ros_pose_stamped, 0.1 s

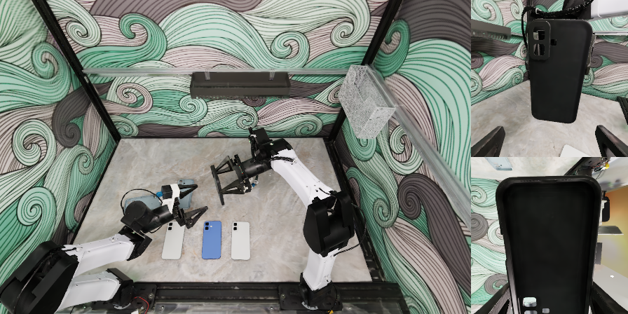R 271 -8 286, -31 92 -24, -95 -32 1, 74. L 246 59 231, 44 -89 10, -90 -44 6, 93. Camera -133 -63 885, 65 0 -76, 0 -100 0
right_pose: {position: {x: 0.2711, y: -0.0083, z: 0.2855}, orientation: {x: -0.638, y: 0.464, z: 0.502, w: 0.355}}
right_gripper: {position: 0.0736}
left_pose: {position: {x: 0.2459, y: 0.0595, z: 0.2310}, orientation: {x: 0.579, y: -0.335, z: 0.620, w: 0.410}}
left_gripper: {position: 0.0927}

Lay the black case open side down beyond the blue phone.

right_pose: {position: {x: 0.2656, y: -0.0072, z: 0.2990}, orientation: {x: -0.626, y: 0.449, z: 0.525, w: 0.362}}
right_gripper: {position: 0.0613}
left_pose: {position: {x: 0.2412, y: 0.0576, z: 0.2462}, orientation: {x: 0.547, y: -0.342, z: 0.645, w: 0.409}}
left_gripper: {position: 0.0930}
